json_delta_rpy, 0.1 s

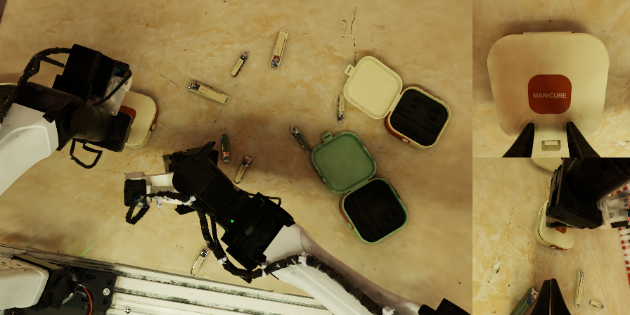R 245 129 113, 40 68 -61, 83 2 56, 0. L 294 256 47, 14 -2 -99, -16 -99 0, 32. Camera 150 0 767, 18 3 -98, 16 -99 0

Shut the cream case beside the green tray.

{"right": {"position": {"x": -0.1, "y": 0.4, "z": -0.5}}, "left": {"position": {"x": -0.4, "y": 0.2, "z": -1.3}}}
